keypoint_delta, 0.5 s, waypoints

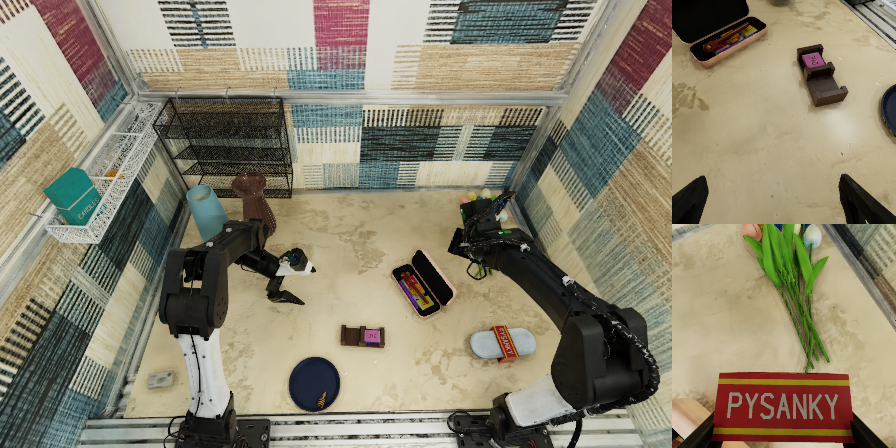R 356 723 503, 30 79 53, 88 -3 -47, 78. L -86 788 436, 80 58 -18, -28 8 -96, 92. Camera 875, -1 77 63, 100 1 0

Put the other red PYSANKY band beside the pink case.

R464487483421491478423496577 L500500500499501496501500504
